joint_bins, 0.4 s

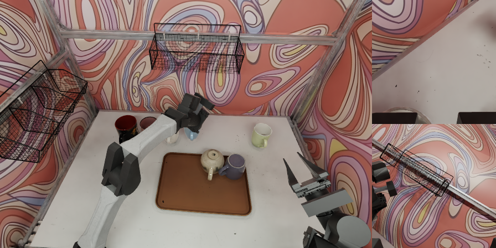R joints -28 30 17 43 -51 -10, 259 -301 301, 84 43 32, 21 -82 54, 40. L joints -32 137 130 -33 3 11, 530 -26 128, 63 -45 -63, -66 -75 -12, 6. Camera -85 -11 790, 69 5 -72, 6 -100 -1

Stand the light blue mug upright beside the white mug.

128 128 128 128 128 128 138 128 131 128 128 128 129 0
